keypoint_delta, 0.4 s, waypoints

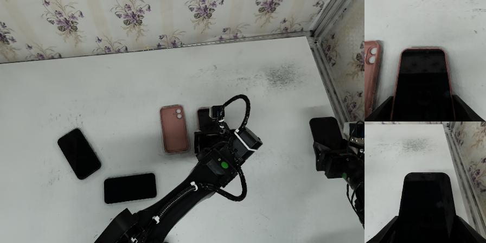R 395 668 198, -4 60 80, 100 -2 7, 75. L 86 737 260, -9 69 72, 100 3 9, 75. Camera 761, 0 93 37, 100 0 0

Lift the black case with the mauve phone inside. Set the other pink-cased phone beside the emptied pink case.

R500500500518500501482500499 L505477506481477518519485516
